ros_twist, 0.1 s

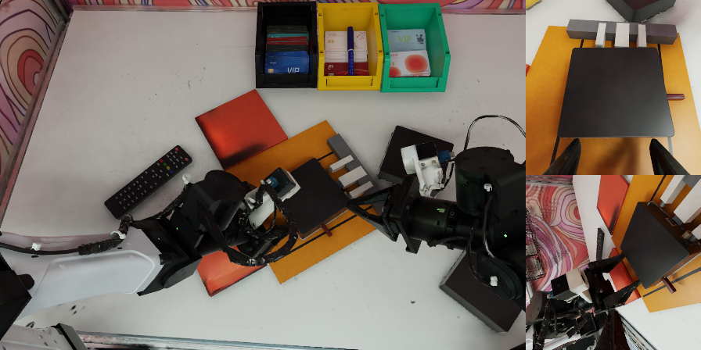R 232 -97 131, 37 80 -48, -22 -43 -88, 0. L 248 19 38, 43 -62 -66, -82 -57 0, 61. Camera 18 3 696, 42 6 -91, 2 -100 -5

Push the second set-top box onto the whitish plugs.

right_twist: {linear: {x: 0.000, y: 0.000, z: 0.000}, angular: {x: 0.00, y: 0.00, z: 0.00}}
right_gripper: {position: 0.000}
left_twist: {linear: {x: 0.018, y: -0.028, z: -0.003}, angular: {x: 0.04, y: -0.01, z: -0.09}}
left_gripper: {position: 0.062}
